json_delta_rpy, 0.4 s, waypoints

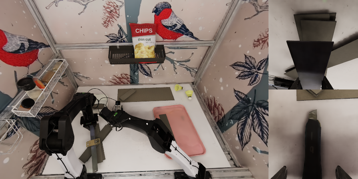R 376 125 50, 64 -3 -77, -5 -100 -1, 69. L 273 293 86, -28 1 -96, 28 -96 -10, 27. Camera -62 18 811, 68 -1 -73, -2 -100 -1

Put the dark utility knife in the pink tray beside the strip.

{"right": {"position": {"x": -3.2, "y": -0.6, "z": -32.9}, "rotation": {"roll": -1.6, "pitch": 0.9, "yaw": -0.5}, "grip": 0.78}, "left": {"position": {"x": -0.2, "y": -0.1, "z": 0.0}, "grip": 0.15}}
